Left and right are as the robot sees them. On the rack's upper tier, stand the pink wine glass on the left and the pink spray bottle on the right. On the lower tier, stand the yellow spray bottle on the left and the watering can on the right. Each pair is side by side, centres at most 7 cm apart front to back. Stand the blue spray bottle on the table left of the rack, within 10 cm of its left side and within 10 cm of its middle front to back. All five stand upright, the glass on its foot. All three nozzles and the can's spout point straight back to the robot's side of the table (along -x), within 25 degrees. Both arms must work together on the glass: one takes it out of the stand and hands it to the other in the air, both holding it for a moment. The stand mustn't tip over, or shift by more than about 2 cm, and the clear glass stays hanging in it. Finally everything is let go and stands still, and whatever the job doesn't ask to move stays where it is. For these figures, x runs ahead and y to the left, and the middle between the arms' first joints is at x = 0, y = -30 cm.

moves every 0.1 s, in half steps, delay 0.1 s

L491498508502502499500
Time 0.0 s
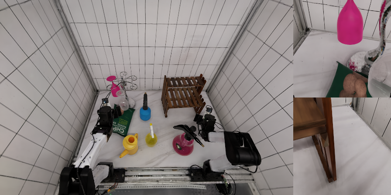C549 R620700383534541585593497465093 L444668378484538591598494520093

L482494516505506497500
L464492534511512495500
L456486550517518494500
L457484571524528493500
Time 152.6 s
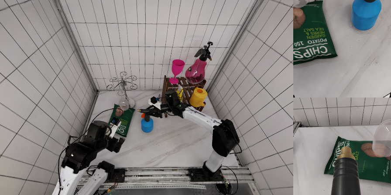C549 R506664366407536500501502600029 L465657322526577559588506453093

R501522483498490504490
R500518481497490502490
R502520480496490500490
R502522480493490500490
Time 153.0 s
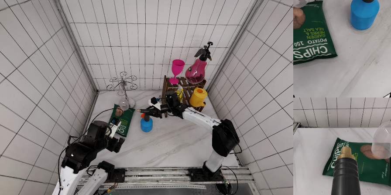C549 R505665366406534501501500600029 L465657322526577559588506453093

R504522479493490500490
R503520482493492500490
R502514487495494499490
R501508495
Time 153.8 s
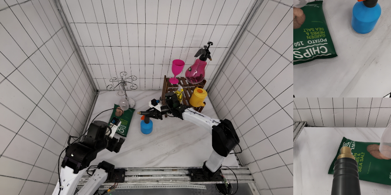C549 R506666363406534496496502600029 L465657322526577559588506453093

R501504502
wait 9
R501502502500500500540
R500502500500500500540
R498502501500500500540
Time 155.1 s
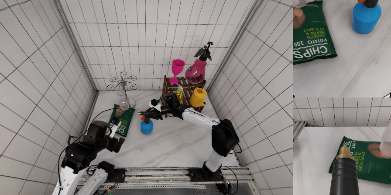C549 R506667363406534495496502600035 L465657322526577559588506453093

R498498501501500502515
R498496501501500502509
hold
hold
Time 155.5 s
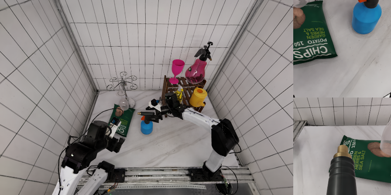C549 R506668363406535495496503600080 L465657322526577559588506453093

hold
hold
hold
hold
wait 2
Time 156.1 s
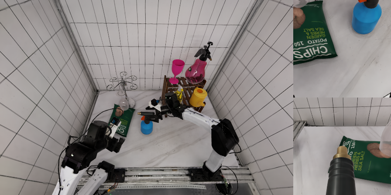C549 R506667363406534496496502600080 L465657322526577559588506453093

hold
R517494497 L510496513500508500488
R534486498 L520490525500516500488
R559478497 L538484547501532497493
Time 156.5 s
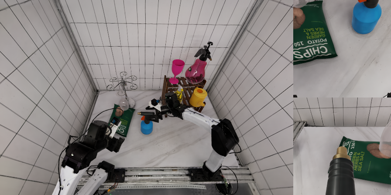C549 R506667364406534496496503600080 L465657322527577558588506452085

R577470493 L551478565501544495500
R585460486503500498500 L567472583505558490500
R584460479502502496500 L579468590509570488500
R584458469502518492513 L582468595511576484500
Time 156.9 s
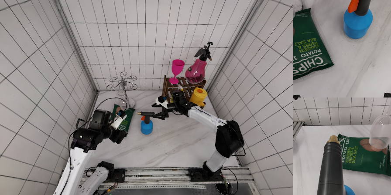C549 R517663367406534499500502600080 L471656333536580549578503438081

R588454463502532487513 L581468594515578482500
R596450458501546486507 L579474588517578478500
R602448464500558484500 L578480581517578478500
R602464471495562484500 L573482566519574477500
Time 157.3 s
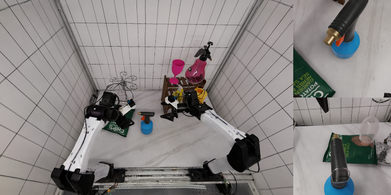C549 R531652362408536515515497599092 L482655350554578532552498415081

R597478474492562484500 L568490554516570476500
R585496481489554486500 L559498532513560478500
R575506485488550488500 L554502516508552479500
R561514489488540488500 L544502499505542481500
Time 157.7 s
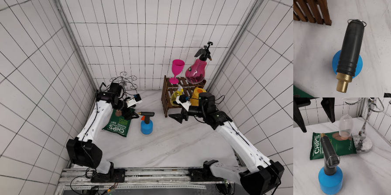C549 R544643357416538539540493591092 L491656362567572518525501403081

R550516490489534490500 L537500491501534483500
R536518494490524492500 L526496484501524486500
R527520498491516494500 L517494482498516489500
R518522498492510495500 L513492483496510490500
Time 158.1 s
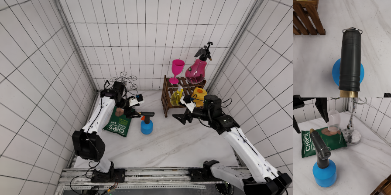C549 R549642356423541549552494585092 L495657364572568511511504401081

R513520499495508496500 L511494484495508491500
R511518495495506496500 L511492484495506491500
R511516495497506495500 L511492484495506491500
R510510496498504497500 L509494488495506491500
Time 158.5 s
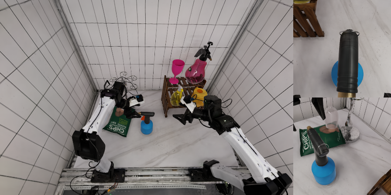C549 R550643356424542550553496584092 L495657363573567509509504400081

R505504497 L505496490495504496500
R503504498 L501498495
L499502498
hold
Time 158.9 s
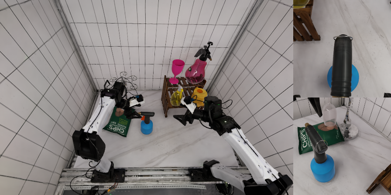C549 R551644356426544551555496584092 L496656362575566506507502400081

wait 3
L512510504500504500500
L524518509500508500500
L538530509500510500500
L544532511502508499500
